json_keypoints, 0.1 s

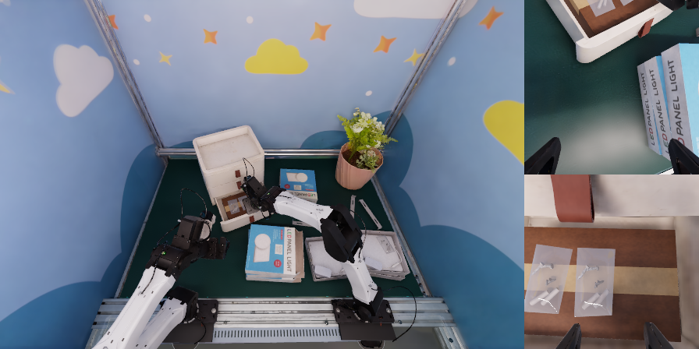R 394 89 96, 51 26 -82, 44 -90 -2, 51. L 188 215 149, 49 -33 -81, -20 -94 26, 92. Camera -127 59 897, 65 -1 -76, 0 -100 1
{"right": {"points": [333.4, 57.8, 194.3, 378.8, 121.2, 96.4, 409.7, 57.3, 95.2]}, "left": {"points": [129.1, 254.0, 245.4, 177.1, 162.1, 163.2, 199.2, 267.6, 134.0]}}

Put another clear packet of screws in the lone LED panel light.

{"right": {"points": [336.9, 74.7, 194.8, 388.7, 135.8, 98.6, 417.5, 70.5, 99.1]}, "left": {"points": [129.2, 254.0, 245.4, 177.1, 161.5, 163.4, 199.5, 268.0, 133.9]}}
